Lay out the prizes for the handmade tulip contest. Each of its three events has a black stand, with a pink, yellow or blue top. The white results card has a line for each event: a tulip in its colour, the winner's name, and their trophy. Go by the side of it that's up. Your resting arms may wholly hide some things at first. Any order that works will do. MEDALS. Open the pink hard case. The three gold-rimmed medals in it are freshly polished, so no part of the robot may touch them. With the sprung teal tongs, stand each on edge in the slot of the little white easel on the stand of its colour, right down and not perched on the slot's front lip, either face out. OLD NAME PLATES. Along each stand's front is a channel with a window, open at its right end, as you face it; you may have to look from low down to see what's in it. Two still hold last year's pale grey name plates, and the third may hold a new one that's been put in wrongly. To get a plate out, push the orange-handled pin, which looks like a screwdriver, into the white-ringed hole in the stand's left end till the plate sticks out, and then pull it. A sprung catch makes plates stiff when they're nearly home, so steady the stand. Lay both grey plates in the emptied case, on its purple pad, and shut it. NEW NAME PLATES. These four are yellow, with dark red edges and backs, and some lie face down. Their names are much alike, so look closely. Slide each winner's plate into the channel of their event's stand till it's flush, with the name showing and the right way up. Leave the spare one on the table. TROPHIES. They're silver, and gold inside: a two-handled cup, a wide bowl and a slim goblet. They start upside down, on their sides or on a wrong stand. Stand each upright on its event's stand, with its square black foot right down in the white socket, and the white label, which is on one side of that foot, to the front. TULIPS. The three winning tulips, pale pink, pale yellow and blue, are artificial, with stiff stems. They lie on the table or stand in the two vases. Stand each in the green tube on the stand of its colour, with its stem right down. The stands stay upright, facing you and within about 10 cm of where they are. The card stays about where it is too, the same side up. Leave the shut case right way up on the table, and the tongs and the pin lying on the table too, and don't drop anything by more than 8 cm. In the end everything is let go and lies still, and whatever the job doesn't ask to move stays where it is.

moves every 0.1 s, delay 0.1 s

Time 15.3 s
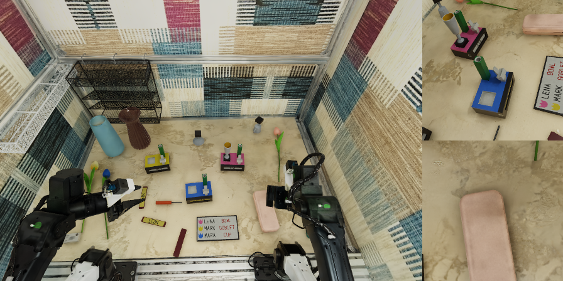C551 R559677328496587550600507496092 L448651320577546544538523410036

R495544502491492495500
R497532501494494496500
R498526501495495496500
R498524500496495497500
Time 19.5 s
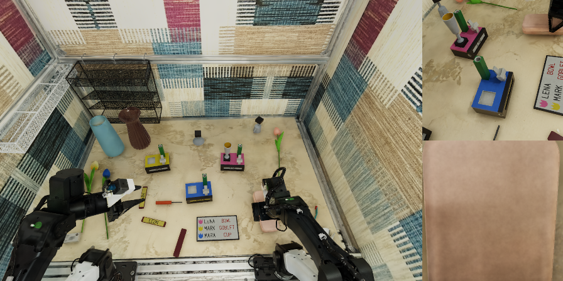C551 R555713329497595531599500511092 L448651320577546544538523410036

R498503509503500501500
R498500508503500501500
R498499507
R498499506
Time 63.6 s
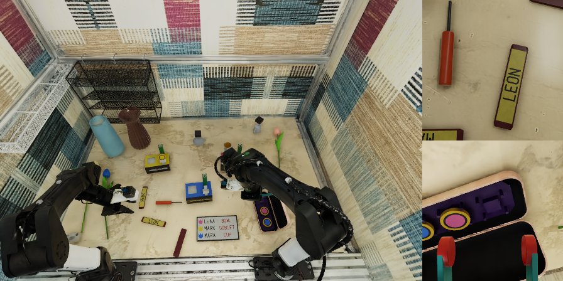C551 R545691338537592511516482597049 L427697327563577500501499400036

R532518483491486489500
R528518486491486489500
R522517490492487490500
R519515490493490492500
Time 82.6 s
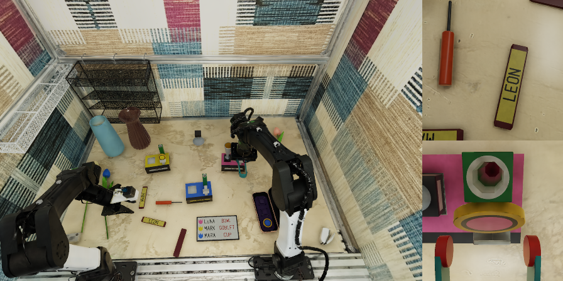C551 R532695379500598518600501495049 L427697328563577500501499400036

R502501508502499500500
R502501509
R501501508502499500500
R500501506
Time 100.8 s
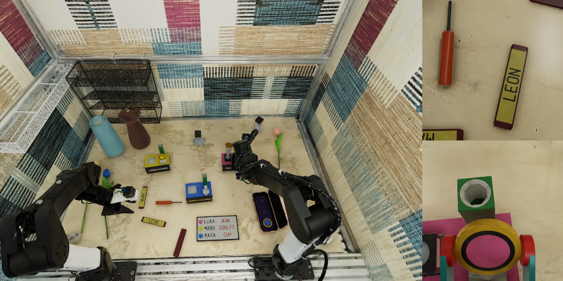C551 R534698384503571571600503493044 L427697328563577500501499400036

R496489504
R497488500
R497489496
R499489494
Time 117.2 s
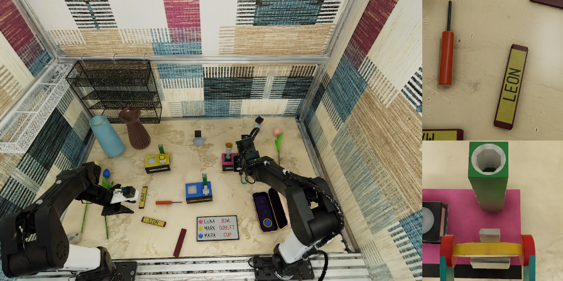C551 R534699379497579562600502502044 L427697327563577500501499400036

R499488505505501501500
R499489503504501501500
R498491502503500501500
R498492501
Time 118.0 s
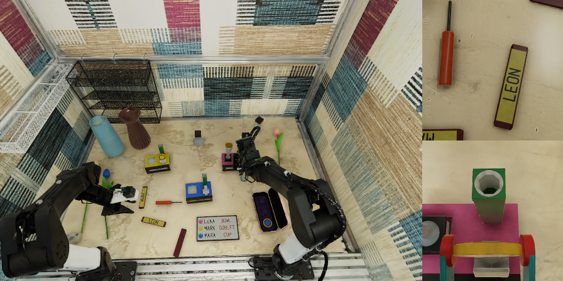C551 R534696381497575566600503501044 L427697327563577500501499400036

hold
R499501499
R499501497
R499501497
R499501498
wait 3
R501505499499501499500
R501510500497500499500
R501514499496500499500
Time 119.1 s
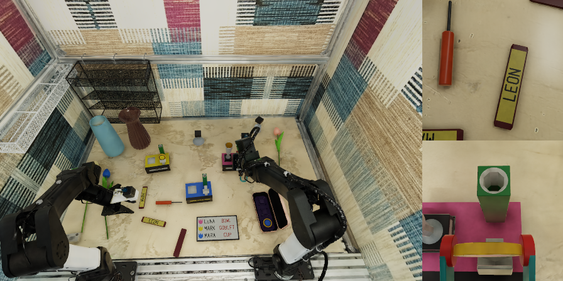C551 R533696380497575566600503501044 L427697327563577500501499400036

R501517499495500498500
R501518499495500498500
R501519499495500498500
R501518499495500498500
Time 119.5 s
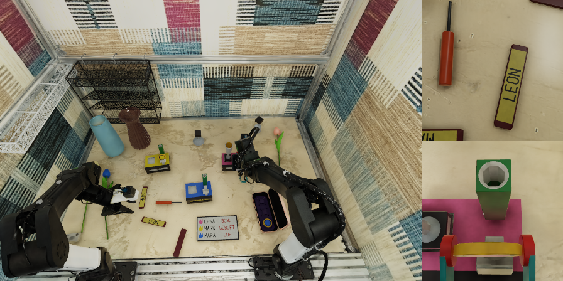C551 R533698380497576565600502501044 L427697327563577500501499400036

R501518500495500498500
R502520500495500498500
R501517500495500498500
R501513501496500499500
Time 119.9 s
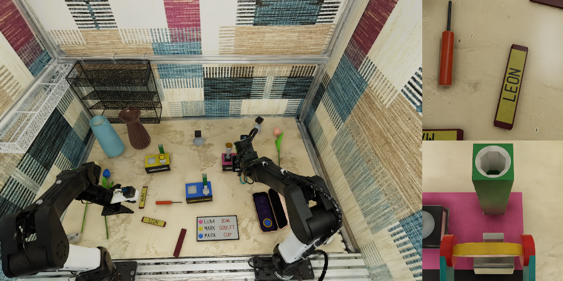C551 R533701380498578562600501501044 L427697327563577500501499400036

R501510501
R501509501
R501509501
R501509501
R501507501
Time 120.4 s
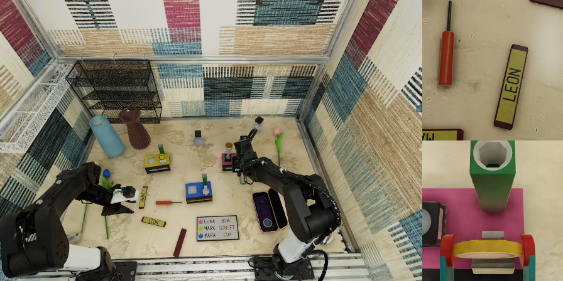C551 R534702380499579561600501501044 L427697327563577500501499400036

R500503501
hold
hold
hold
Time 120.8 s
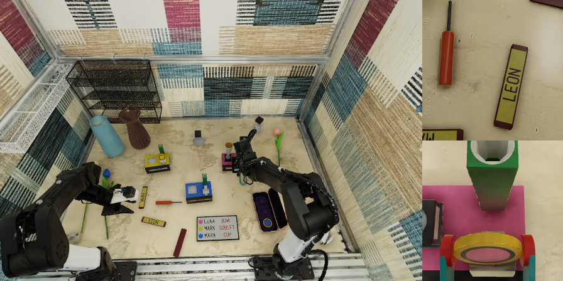C551 R533703380499580561600500501044 L427697327563577500501499400036

hold
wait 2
R500500499500500500504
R500500500500500500505
hold
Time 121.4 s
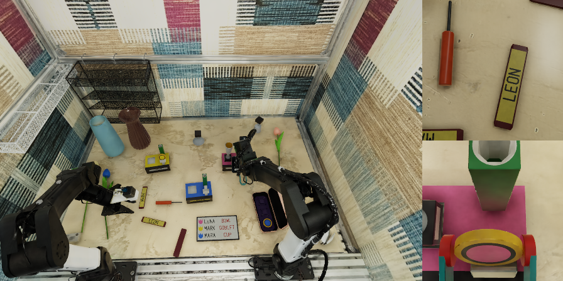C551 R533703380499580560600501502047 L427697327563577500501499400036

hold
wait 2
R501495493
R501491485
R503487478498497497500
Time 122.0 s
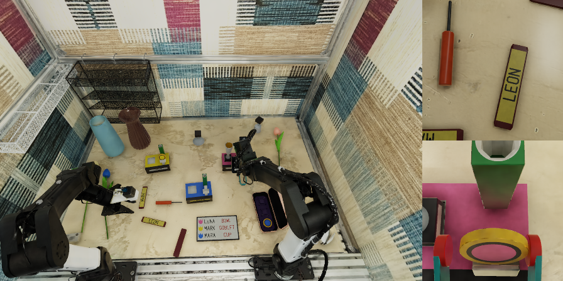C551 R533704380498580560600501502049 L427697327563577500501499400036

R505483473497494494500
R506485474493490490500
R508490475490486486500
R509492476487483484500
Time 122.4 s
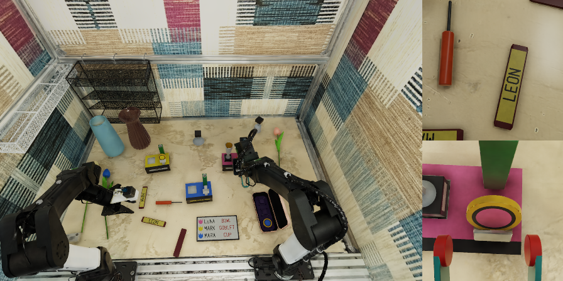C551 R534699374499583556600496507049 L427697327563577500501499400036

R510490477487481483500
R511490474487481483500
R513492470486480482500
R515494466486480482500
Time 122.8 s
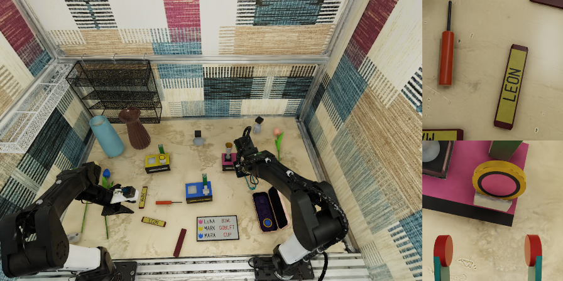C551 R536697369503589546596484525049 L427697327563577500501499400036

R515492465487480482500
R516491464487480482500
R517491465487480482500
R519492464487480482500
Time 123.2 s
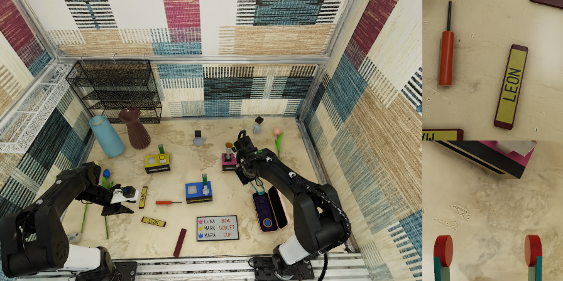C551 R540697360509594533586475545049 L427697327563577500501499400036

R520493463487480481500
R520493462487479481500
R521495461487479481500
R523497459486480481500
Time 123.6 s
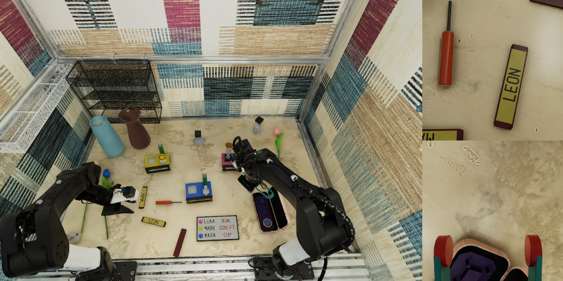C551 R543696352518595524572470563049 L427697327563577500501499400036

R525500457486480480500
R526503456484480479500
R526503457484480479500
R526503459484480479500
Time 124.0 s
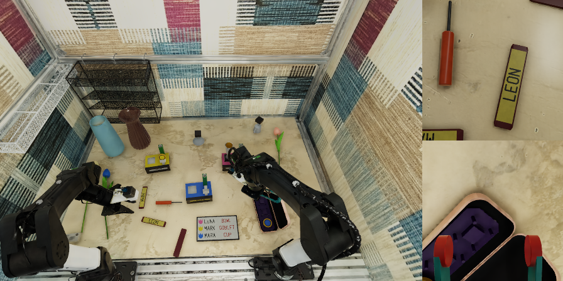C551 R547696342528594518553469579049 L427697327563577500501499400036

R526503460485480480500
R526503462485480480500
R526502463485480480500
R525502466485480479500
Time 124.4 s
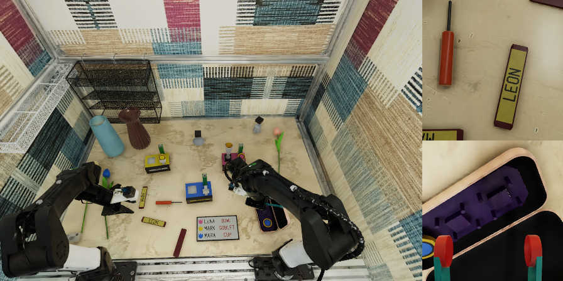C551 R551698333540591512533474591049 L427697327563577500501499400036

R524503467484480479500
R524503470484480478500
R524504472484481478500
R523505475484481477500
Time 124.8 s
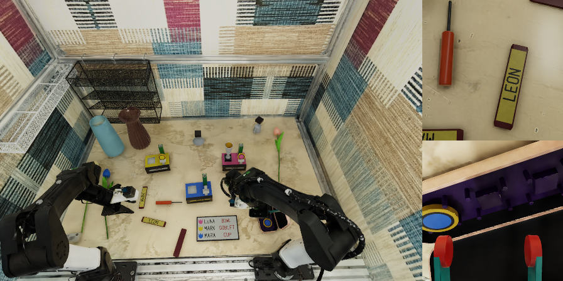C551 R554700326551586510512482598049 L427697327563577500501499400036

R522506478484481478500
R519502483487485482500
R518502487491490486500
R516502490493494489500
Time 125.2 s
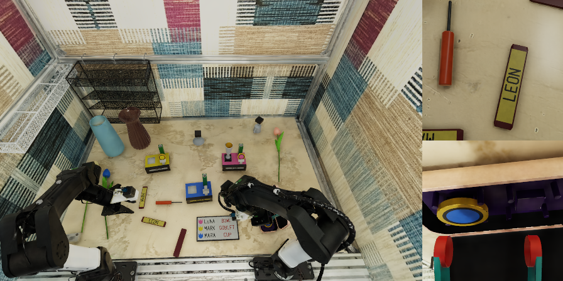C551 R556704322561579510494492600049 L427697327563577500501499400036

R515504490494495491500
R513505492495496492500
R512506492496496493500
R511506493496496493500
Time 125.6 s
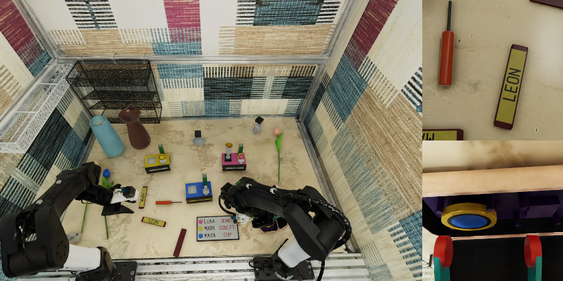C551 R557706321563577509493495600049 L427697327563577500501499400036

R511504492496496493500
R511500493497497493500
R511498493497497493500
R512497492497497493500
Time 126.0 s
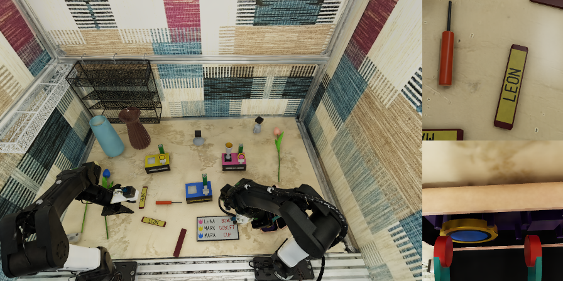C551 R557707321563577509492495600049 L427697327563577500501499400036

R512497492496497493500
R512497492496497493500
R510497493497498494500
R508496494497498495500
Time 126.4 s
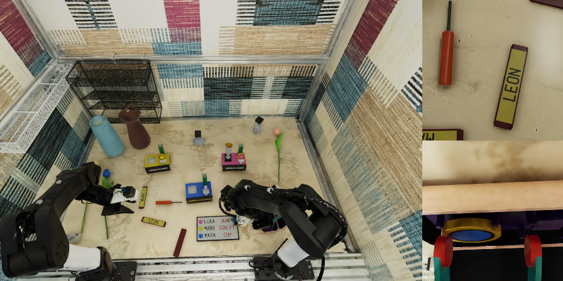C551 R558708321564576509491496599049 L427697327563577500501499400036

R506497495497499497500
R504498497498499498500
R502499498
hold
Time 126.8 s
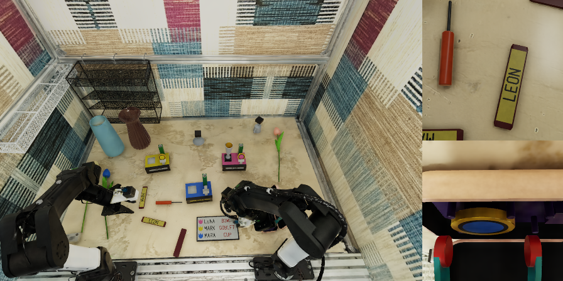C551 R559707320567574509489498599049 L427697327563577500501499400036

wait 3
R499502499
R498504498
R498506498500501500500
R498508499501503501500
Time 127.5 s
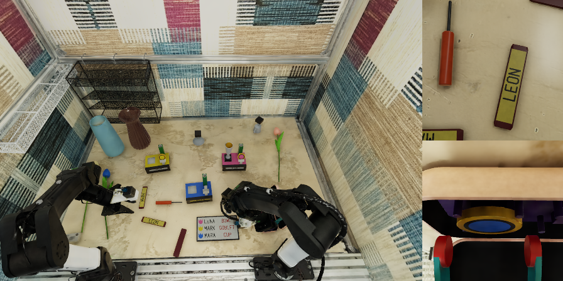C551 R560707319568573508488499599049 L427697327563577500501499400036

R498510500501504501500
R498511500502504502500
R497509501503504502500
R496507502503503503500
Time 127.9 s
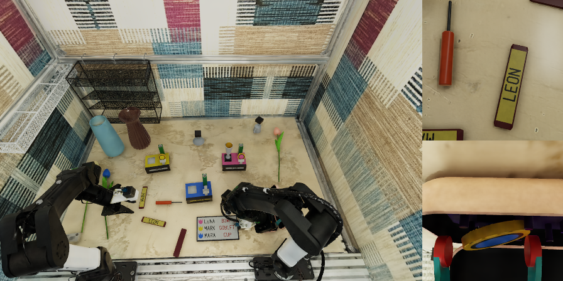C551 R560708318569572507489501599049 L427697327563577500501499400036

R496506502502503503500
R496505502502503503500
R496505502502503502500
R497505502502503502500
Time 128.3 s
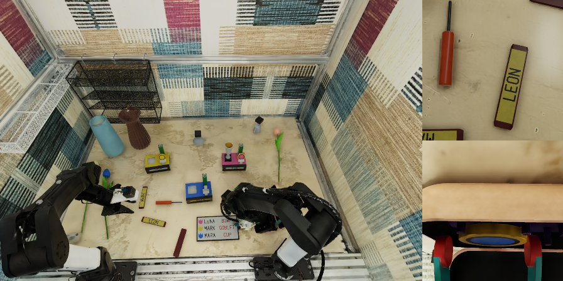C551 R560709318569572507490500599049 L427697327563577500501499400036

R497504501501502502492
R497503501501502502492
R497502500501501502494
R498501500
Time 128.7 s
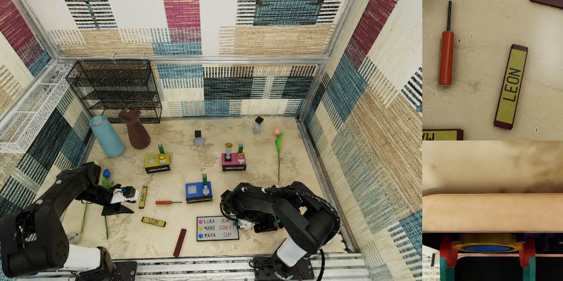C551 R560710319568572507491499600044 L427697327563577500501499400036

R498501500
R498501500
R498493500500500502507
R497484500
R491470501502502503500
R486457501502503503500
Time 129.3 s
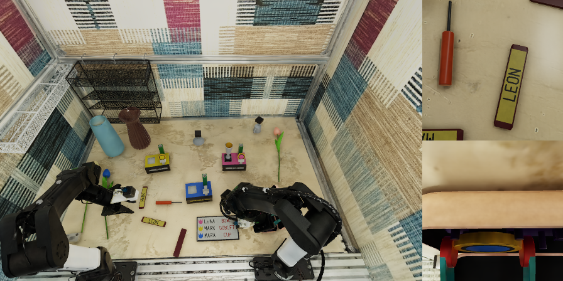C551 R558708319566575507493497600044 L427697327563577500501499400036

R483463501505507506500
R483474499506511509500
R484485498507514511500
R480489500508516513500
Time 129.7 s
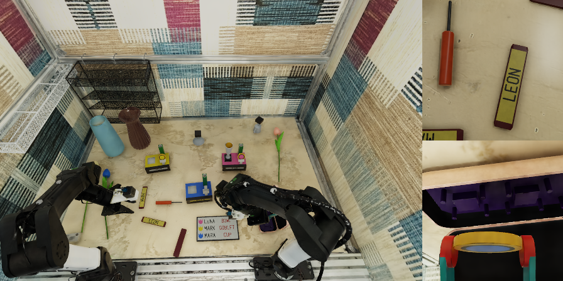C551 R552701321559580508501489599044 L427697327563577500501499400036

R476490503511517515500
R474490505512517516500
R472491507513517517500
R470492509514517518500
